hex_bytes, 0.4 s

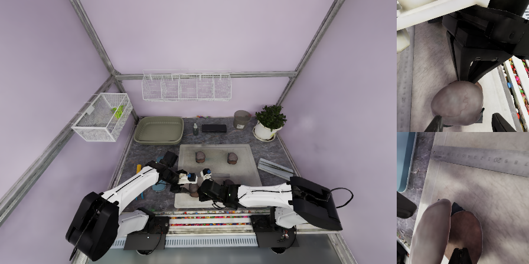R 0 744 197, -58 76 31, 82 52 25, 0. L -53 706 209, 67 73 -14, -14 -6 -99, 48. Camera 795, 0 77 63, 100 1 0

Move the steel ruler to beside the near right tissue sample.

8BB90C57E7F57647F1FFF7C57207178556557B576A
